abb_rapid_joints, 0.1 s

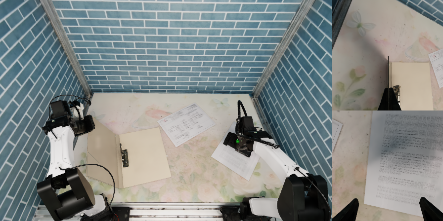R joints 4 76 51 -43 6 33, 294 -301 96, 37 -8 -92, -48 -87 -12, 84. L joints 26 81 72 -49 24 -1, 342 391 204, 61 -15 -78, 21 -91 35, 3. Camera -130 55 896, 63 -1 -78, 0 -100 1
T_ROB_R: MoveAbsJ [3.7,76.3,50.7,-42.5,5.8,32.8], vmax, fine, tool0;
T_ROB_R: g_MoveTo 83.7;
T_ROB_L: MoveAbsJ [25.9,80.5,71.5,-49.4,23.9,-0.5], vmax, fine, tool0;
T_ROB_L: g_MoveTo 2.5;

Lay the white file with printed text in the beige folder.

T_ROB_R: MoveAbsJ [-4.8,78.5,52.0,-44.3,5.4,27.1], vmax, fine, tool0;
T_ROB_R: g_MoveTo 83.6;
T_ROB_L: MoveAbsJ [26.0,80.5,71.7,-49.1,23.4,-1.2], vmax, fine, tool0;
T_ROB_L: g_MoveTo 0.0;
